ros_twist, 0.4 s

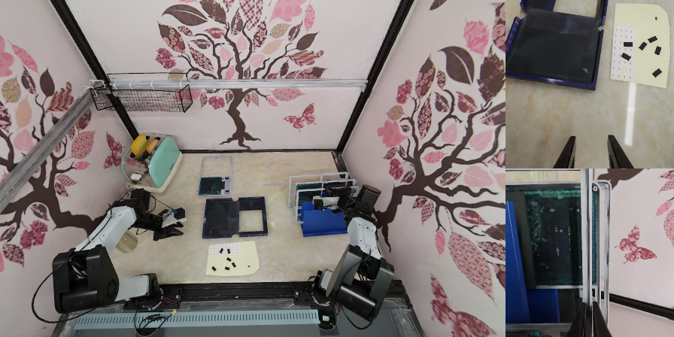R 345 -373 176, 85 30 -43, 44 2 90, 6. L 217 231 109, 10 -59 -80, -98 -18 1, 29. Camera -127 -62 892, 64 0 -77, -2 -100 -1

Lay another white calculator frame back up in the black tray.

right_twist: {linear: {x: 0.064, y: 0.072, z: 0.179}, angular: {x: -0.01, y: 0.05, z: 0.00}}
right_gripper: {position: 0.000}
left_twist: {linear: {x: 0.000, y: 0.000, z: 0.000}, angular: {x: 0.00, y: 0.00, z: 0.00}}
left_gripper: {position: 0.029}
